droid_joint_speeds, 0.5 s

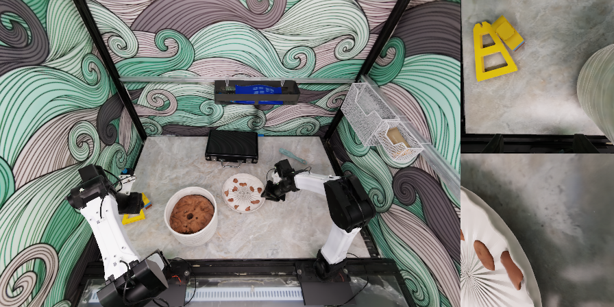R joints 19 105 57 -26 -25 36, 318 -123 24, 11 48 -87, -22 -84 -49, 26. L joints 37 63 72 -83 12 34, 180 395 230, 33 -2 -94, 1 -100 2, 55. Camera -131 60 885, 64 -2 -77, -1 -100 1

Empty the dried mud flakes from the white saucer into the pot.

[0.00, 0.00, 0.00, 0.00, 0.00, 0.00, 1.00, 0.00, 0.00, 0.00, 0.00, 0.00, 0.00, 0.40]
